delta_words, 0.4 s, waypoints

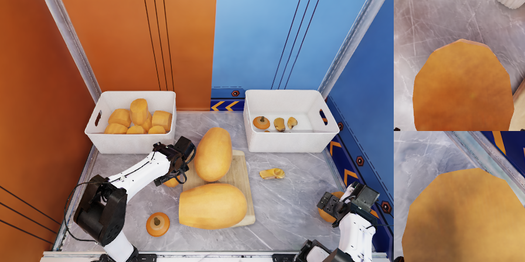R 523 812 303, 35 84 41, 76 0 -65, 93. L -122 780 444, -22 91 36, 85 0 52, 93. Camera 873, 0 76 65, 100 1 0

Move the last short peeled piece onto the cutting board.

R right 7 down 10 away 11 tipaway 2 tipright 1 open 1 L left 6 down 25 away 12 tipnear 1 tipleft 1 open 1
